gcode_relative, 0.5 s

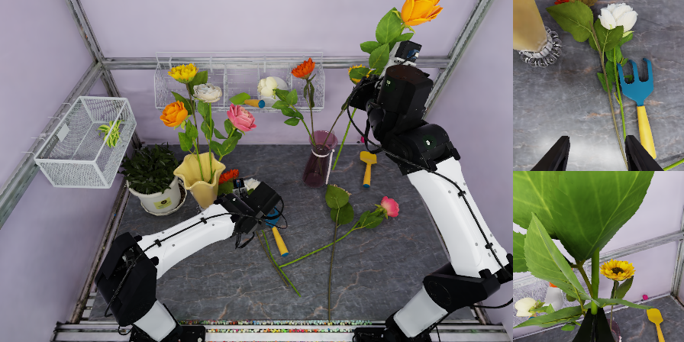R 435 -193 525, 99 -11 -9, -13 -96 -26, 3. L 296 98 141, 52 4 -85, 18 -98 6, 48. Camera -139 64 889, 64 0 -77, 0 -100 0

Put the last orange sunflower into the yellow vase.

T1 G91 G1 X29.2 Y10.0 Z29.5 A-4.6 B-7.3 C4.7 S0.0
T2 G91 G1 X33.6 Y-25.1 Z-22.8 A-1.9 B14.3 C4.2 S25.8
